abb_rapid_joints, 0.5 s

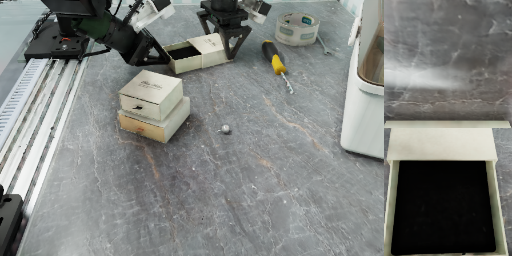R joints 77 125 75 -4 39 40, 217 150 28, 72 29 -63, 39 -92 3, 11. L joints -16 116 80 -54 0 -37, 351 207 24, -2 0 -100, 38 -93 -1, 79. Camera 247 -517 388, 4 77 -64, 100 -6 -1
T_ROB_R: MoveAbsJ [77.2,124.8,74.8,-4.5,38.9,40.1], vmax, fine, tool0;
T_ROB_R: g_MoveTo 10.9;
T_ROB_L: MoveAbsJ [-15.9,116.3,79.7,-54.4,0.4,-36.9], vmax, fine, tool0;
T_ROB_L: g_MoveTo 79.2;

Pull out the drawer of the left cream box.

T_ROB_R: MoveAbsJ [77.1,124.7,74.9,-4.5,38.6,40.1], vmax, fine, tool0;
T_ROB_R: g_MoveTo 36.2;
T_ROB_L: MoveAbsJ [-15.9,116.1,79.6,-54.2,0.1,-37.1], vmax, fine, tool0;
T_ROB_L: g_MoveTo 77.0;
